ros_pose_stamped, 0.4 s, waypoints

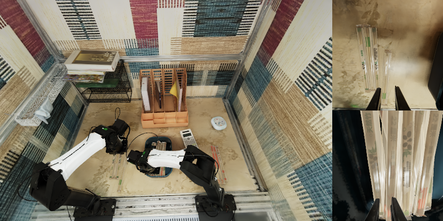R 176 22 31, 16 -3 -99, -15 -99 0, 19. L 250 188 126, 14 1 -99, 0 -100 -1, 19. Camera -112 -59 915, 63 -1 -77, -3 -100 -1
right_pose: {position: {x: 0.1756, y: 0.0217, z: 0.0313}, orientation: {x: 0.993, y: -0.077, z: 0.083, w: 0.008}}
right_gripper: {position: 0.0186}
left_pose: {position: {x: 0.2502, y: 0.1883, z: 0.1259}, orientation: {x: -0.998, y: 0.002, z: -0.068, w: 0.004}}
left_gripper: {position: 0.0187}

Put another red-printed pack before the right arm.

right_pose: {position: {x: 0.1731, y: 0.0178, z: 0.0279}, orientation: {x: 0.994, y: -0.076, z: 0.081, w: 0.011}}
right_gripper: {position: 0.0185}
left_pose: {position: {x: 0.2501, y: 0.1883, z: 0.1258}, orientation: {x: -0.998, y: 0.002, z: -0.068, w: 0.004}}
left_gripper: {position: 0.0182}
